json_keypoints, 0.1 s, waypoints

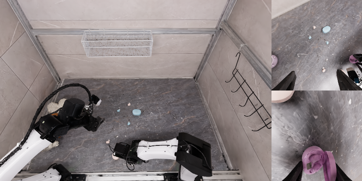R 147 -74 36, 43 -11 -90, 88 -18 44, 50. L 243 135 255, 57 -40 -72, -58 -82 0, 75. Camera -122 -53 891, 64 -1 -77, -1 -100 0
{"right": {"points": [95.2, -61.2, 144.0, 115.7, -67.7, 20.9, 177.3, -80.6, 51.8]}, "left": {"points": [175.2, 182.2, 341.4, 216.0, 95.8, 254.7, 270.8, 173.3, 255.1]}}

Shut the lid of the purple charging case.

{"right": {"points": [81.9, -58.8, 134.9, 123.4, -69.4, 19.3, 169.6, -80.1, 50.8]}, "left": {"points": [175.9, 181.9, 342.2, 215.8, 95.3, 255.1, 270.8, 173.6, 254.9]}}
